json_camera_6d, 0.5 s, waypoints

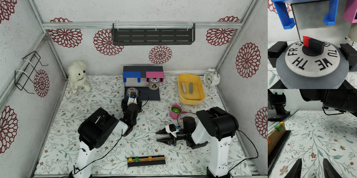R 138 267 892, -99 12 10, -3 -76 65, 41. L -12 58 987, 2 -63 77, 100 8 5, 68. Camera 897, 0 -64 -77
{"right": {"position": [0.138, 0.267, 0.892], "rotation": [-0.154, -0.635, -0.757, -0.027, -0.764, 0.645], "gripper": 0.041}, "left": {"position": [-0.012, 0.058, 0.987], "rotation": [0.096, -0.769, -0.632, 0.995, 0.084, 0.049], "gripper": 0.068}}

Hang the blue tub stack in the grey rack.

{"right": {"position": [0.138, 0.267, 0.891], "rotation": [-0.152, -0.634, -0.758, -0.029, -0.764, 0.645], "gripper": 0.042}, "left": {"position": [-0.010, 0.030, 0.968], "rotation": [0.019, -0.714, -0.699, 1.000, 0.026, 0.001], "gripper": 0.027}}
